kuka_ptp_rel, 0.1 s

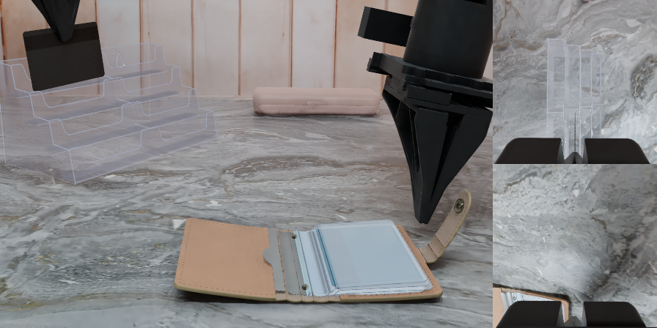R joints 19 100 62 -49 -11 18, 237 -176 27, -2 20 -98, 3 -98 -20, 0. L joints -20 127 124 -67 11 13, 434 121 128, 25 -29 -92, -59 -80 9, 0. Camera -190 -52 187, 96 0 -29, 0 -100 0

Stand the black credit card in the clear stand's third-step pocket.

L: PTP_REL {A1 0.13, A2 0.02, A3 -0.45, A4 0.25, A5 0.12, A6 0.03}
